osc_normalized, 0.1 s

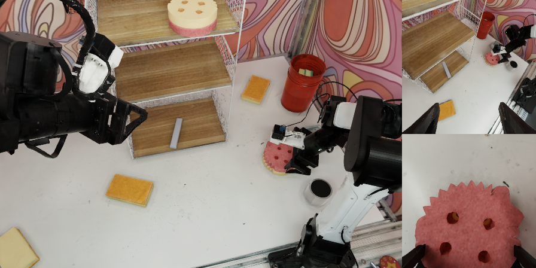R 281 -359 28, 23 41 -88, 89 -46 1, 83. L 240 46 397, 48 -64 -60, -73 -67 14, 73. Camera -123 -9 789, 58 -12 -81, -22 -98 -1

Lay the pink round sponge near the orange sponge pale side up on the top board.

[0.000, 0.000, 0.000, 0.000, 0.000, 0.000, 0.11, -0.001, 0.001, -0.002, -0.004, 0.002, 0.000, -0.51]
